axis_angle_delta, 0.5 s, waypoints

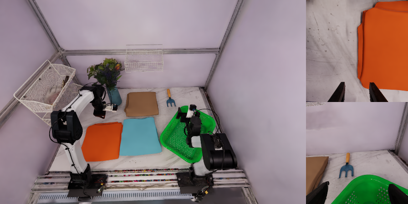R 388 -303 160, 100 -2 -9, -2 -100 -9, 92. L 389 275 114, 4 0 -100, -100 -9 -4, 37. Camera -137 -67 864, 65 -1 -76, -2 -100 0

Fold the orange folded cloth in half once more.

left position: -1.8 -1.0 -10.2; rotation: 0.12 0.91 -0.40 3.2; gripper: 3.6
